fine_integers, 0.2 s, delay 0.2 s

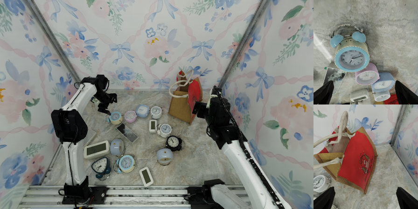R 360 -299 286, 88 -12 -45, -17 -98 -7, 92. L 469 246 120, 10 -19 -98, 96 -25 14, 92. Camera -46 -48 796, 63 0 -78, 0 -100 0
36030,-29887,28623,26356,-2837,16321,9180,46876,24579,12011,23270,17793,-564,9180

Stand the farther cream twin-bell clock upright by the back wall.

36031,-29887,28627,26356,-2838,16323,9180,45209,24052,9758,23004,19200,-2275,9180
